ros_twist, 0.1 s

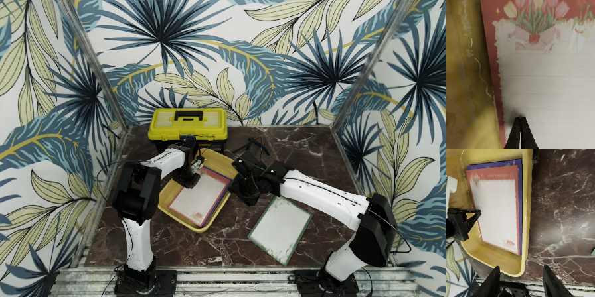R 251 3 163, 22 39 -89, -45 -77 -45, 47. L 358 194 32, 3 -1 -100, -51 -86 -1, 0. Camera -112 55 883, 62 -1 -78, -1 -100 1

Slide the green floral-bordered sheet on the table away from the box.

right_twist: {linear: {x: 0.000, y: 0.000, z: 0.000}, angular: {x: 0.00, y: 0.00, z: 0.00}}
right_gripper: {position: 0.047}
left_twist: {linear: {x: 0.000, y: 0.000, z: 0.000}, angular: {x: 0.00, y: 0.00, z: 0.00}}
left_gripper: {position: 0.000}
